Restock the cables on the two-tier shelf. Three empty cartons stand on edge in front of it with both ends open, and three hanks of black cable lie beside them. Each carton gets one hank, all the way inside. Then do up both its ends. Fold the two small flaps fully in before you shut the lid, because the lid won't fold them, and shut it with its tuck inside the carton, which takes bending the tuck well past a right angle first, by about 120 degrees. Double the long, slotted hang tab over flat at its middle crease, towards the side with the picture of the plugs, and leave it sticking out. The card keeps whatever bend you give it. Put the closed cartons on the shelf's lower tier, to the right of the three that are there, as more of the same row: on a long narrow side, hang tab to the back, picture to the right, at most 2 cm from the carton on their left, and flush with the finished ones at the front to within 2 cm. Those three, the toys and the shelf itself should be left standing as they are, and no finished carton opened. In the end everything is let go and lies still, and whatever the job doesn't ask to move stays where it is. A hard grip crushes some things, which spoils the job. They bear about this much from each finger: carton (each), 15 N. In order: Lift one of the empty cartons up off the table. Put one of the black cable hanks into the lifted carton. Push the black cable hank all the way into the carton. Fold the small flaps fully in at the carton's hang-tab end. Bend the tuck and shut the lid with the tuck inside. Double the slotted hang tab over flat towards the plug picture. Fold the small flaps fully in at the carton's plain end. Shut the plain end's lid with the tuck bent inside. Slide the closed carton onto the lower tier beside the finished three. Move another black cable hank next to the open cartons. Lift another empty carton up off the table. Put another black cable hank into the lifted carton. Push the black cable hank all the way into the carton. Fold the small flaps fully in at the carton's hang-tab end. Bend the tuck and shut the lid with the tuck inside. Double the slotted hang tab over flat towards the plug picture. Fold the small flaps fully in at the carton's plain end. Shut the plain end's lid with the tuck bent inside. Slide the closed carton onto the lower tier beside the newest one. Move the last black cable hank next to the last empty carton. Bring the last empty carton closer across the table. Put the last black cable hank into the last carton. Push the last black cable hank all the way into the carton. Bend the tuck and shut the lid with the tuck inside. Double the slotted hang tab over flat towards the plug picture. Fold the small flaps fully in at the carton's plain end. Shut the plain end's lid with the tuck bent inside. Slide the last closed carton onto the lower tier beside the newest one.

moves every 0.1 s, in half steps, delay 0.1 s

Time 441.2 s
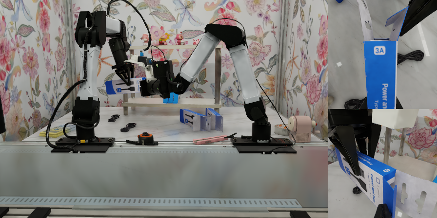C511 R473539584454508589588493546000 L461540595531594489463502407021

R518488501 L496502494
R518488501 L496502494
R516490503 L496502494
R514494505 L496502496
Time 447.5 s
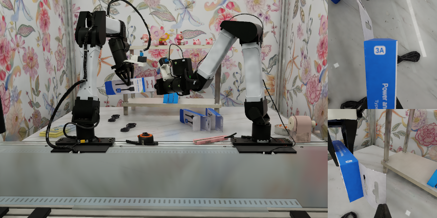C511 R486540589440512579580496560000 L460540594530594487463499407021

R509478530508514502500 L496500506
R499480516508514502500 L500500504
R498480508508516502500
R502480494508518502500
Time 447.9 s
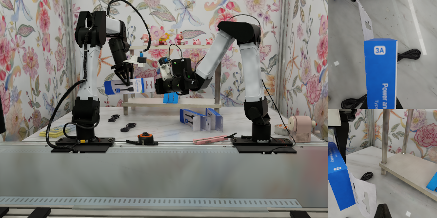C511 R485540592441511580580496560000 L460540594529595488463500407021

R501480478506518502500
R501478470506520502500 L504498502
R499478470506522502500 L506498502
R497480484506526502500 L506498500
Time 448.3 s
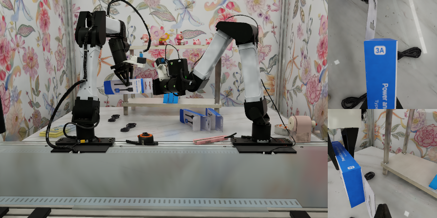C511 R481539586442510581581495559000 L459541595528595489463500407021

R500488500506530500500 L504498498
R503494512504530498500
R503494516504530498500
R507492518504526500500
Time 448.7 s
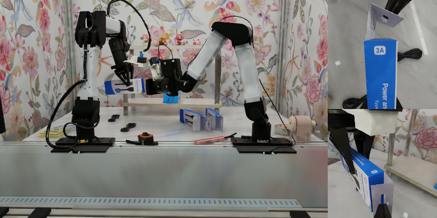C511 R476539585446509584584494554000 L460540595529595489463501407021

R509492518502524500500
R515494517502520498500
R517492515502518500500
R521492513502518500500
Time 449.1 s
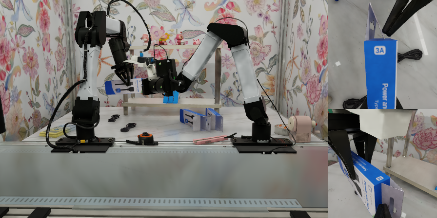C511 R473538586449508586585494552000 L460540595530595489463501407021

R525494511502518500500
R524492509502516500500
R524492509502516500500
R524492509502516500500
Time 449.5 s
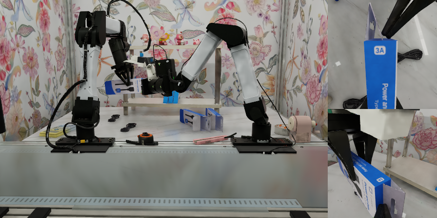C511 R473539587450508586586494551000 L460540595530595489463501407021

R522492509502516500500
R520492507502512500500
R514494503502508500500
R508494502
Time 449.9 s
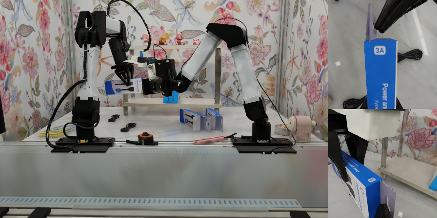C511 R475538588454508589588493546000 L460540595530595489463501407021

R506494500
R506494500
R504494500
R504494500
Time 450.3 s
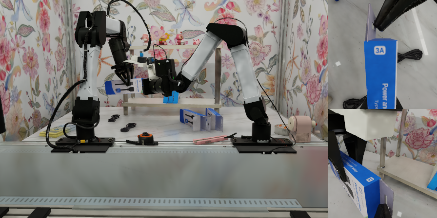C511 R476538588455508589589493545000 L460540595530595489463501407021

R504496500
R504496500
R504494500
R504496500
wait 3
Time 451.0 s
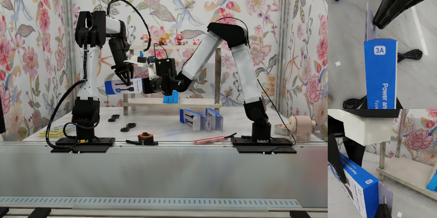C511 R476537588455507589589494545000 L460540595530595489463501407021

hold
R504502490502502500500
R509500478504502502500
R527504479509504482500 L502500502496470502500
R539502486514502463500 L504500508492442504500
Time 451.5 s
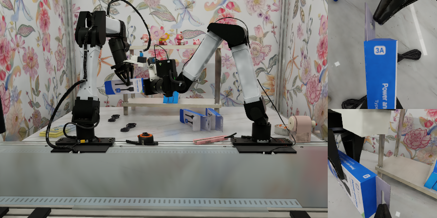C511 R478539586457508590589491544000 L460540594530595488464499407021

R550496494522504449500 L509502518492402506500
R554500496523504439500 L511502530492374508500
R556510491525504431514 L516504537492356510500
R557516485523506425508 L518502547494348510500
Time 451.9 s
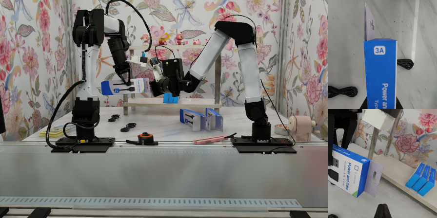C511 R487538584461508592584463539003 L460540592529596495514491402021

R555516475522508423521 L518502551496342510500
R549514468522508423513 L514504551496338510500
R524514453522506421526 L512502553498334510500
R503514444522506421517 L508502554498334510500
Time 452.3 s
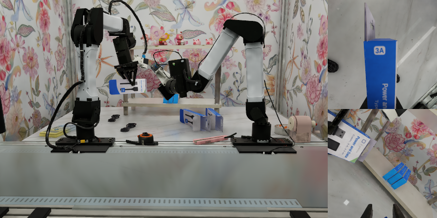C511 R495540581468509594570436530027 L462540594521598504570488430021

R476510449522504421525 L508500554500332510500
R460508458522504423517 L509498556501332512500
R441502483525504425526 L508502554499332512500
R430502497525502425517 L506508546495332514500
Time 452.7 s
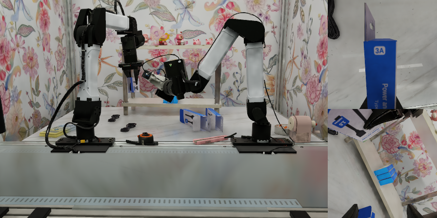C511 R491540572473508596539410519064 L464539597506599511599493509021

R435500519525502425524 L500510538497366514500
R441496531525502427516 L497510528499402514500
R457496532519500439509 L493510518501440512500
R469502529514500451500 L495508518502466510500
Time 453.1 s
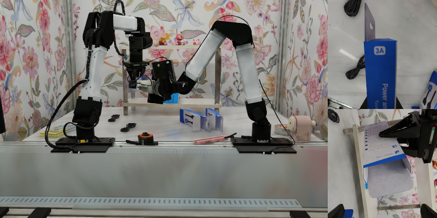C511 R484540574476507597509401509088 L465540600497600507583498556021

R481504521509500470500 L497508520504482508500
R481506513505498482500 L499510522506490506500
R480508507502496492500 L501512524506494506500
R482508505 L501512524506496506500
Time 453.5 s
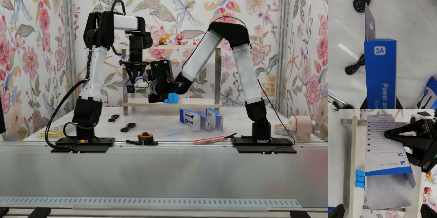C511 R483539577478506597493400504088 L464539599495600506577500564021

R482508505 L503510524506498506500
R482508505 L505508520506498504500
R482508505 L505500516
R488506503 L502496508
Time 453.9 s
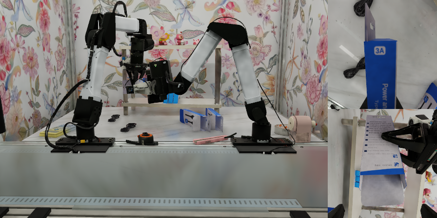C511 R482540577478506597491400504088 L464541602492599507575501566021

R492502500 L502496504
hold
hold
hold
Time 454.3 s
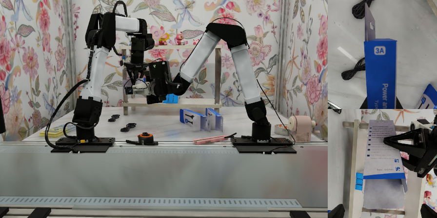C511 R481540578476506597491400504088 L464541602492599509575500566021

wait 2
R514498503502510500500 L514500491498506500500
R528496505502520502500 L525500485498510500500
R532496507502522500500 L539500478498516500500
R530498505502520498500 L541502474498516500500
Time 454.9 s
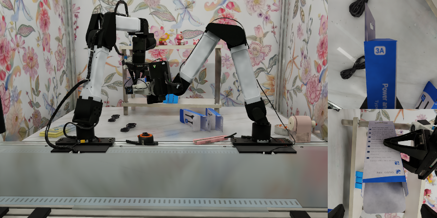C511 R482540578480505598492400504088 L467540601492599509577500563021

R522500503502514498500 L533502476498514500500
R516502501500510498500 L525502481498510500500
R512502499500506498500 L512502489498506500500
R508502500 L504502494
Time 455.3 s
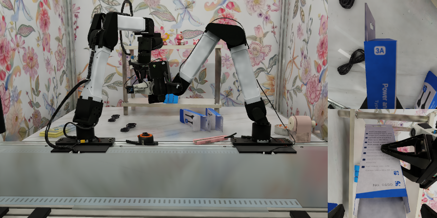C511 R485539578485505599492400503088 L473540598493599510582500557021

R508502500 L498502496
R508502500 L498502498
R506502500 L498502498
R506502500 L498502496
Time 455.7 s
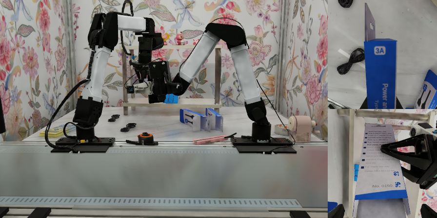C511 R485539579486504599492400503088 L474540598493599510582500557021

R504502500 L498502496
L498502498
L498502498
L498502498
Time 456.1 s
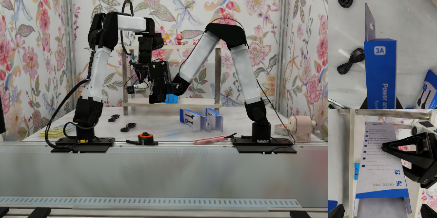C511 R485540579487505599491400504088 L474540598493599510582500557021

L498502496
L500502496
L500502496
L500502496
L498502496
L498502498
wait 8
R500498500500500500460 L500500498500504500500
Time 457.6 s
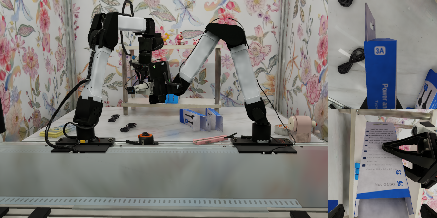C511 R486540579487505599491400504088 L474541598493599509583500556021

R500498500500500500460 L500500500498508500500
R500498500501500488470 L508500496498514500500
R498494500503498476490 L518498489500516500500
R498494500503498478495 L521498487500518500500
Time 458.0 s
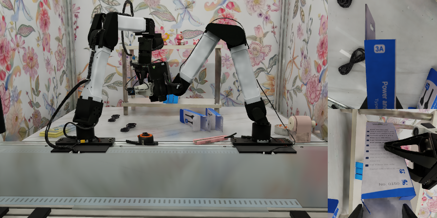C511 R486541579487506599486401504040 L474541598493599509585501553021

R498492500503500484500 L523498483498518502500
R498490500502500500500 L519498483498516500500
R498490500501500514500 L515500481496512500500
R498490500499500524500 L513500481494508500500
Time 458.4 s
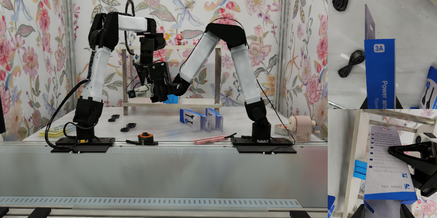C511 R486541578487506599481402503040 L475541598493599512587500549021

R498490500499502532500 L511500481494506500500
R498488500499502528500 L494500492494492498500
R496488500501500522500 L478500503494480496500
R503498486489506521488 L478500503494480496500
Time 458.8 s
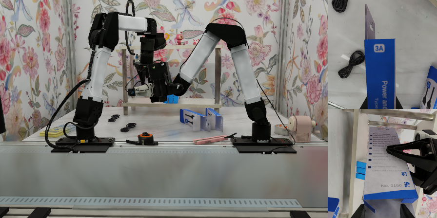C511 R486541578487506599489401505040 L475541598492599512587501549021

R511506471479510523488 L484500499496484498500
R510494461475508559476 L490498500498490500500
R506484456476506595482 L492498502500492500500
R508494464473506617480 L494498506502492500500
